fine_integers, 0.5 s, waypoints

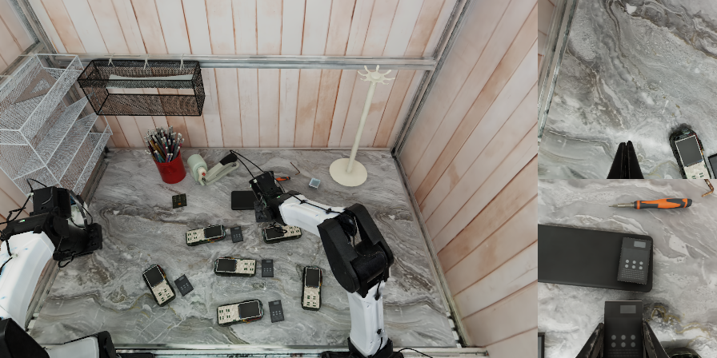R 428 -83 54, 55 7 -83, 12 -99 0, 35. L 262 384 140, 35 11 -93, 29 -96 0, 0. Camera -120 -73 870, 64 -1 -77, -1 -100 0
42820,-8321,5389,-29674,-1750,-8962,3456,26195,38383,14029,-30010,-4525,-5742,0

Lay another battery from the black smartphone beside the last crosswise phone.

37943,-19564,6804,-28501,-3170,-10393,2938,26194,38388,14033,-30012,-4524,-5740,0
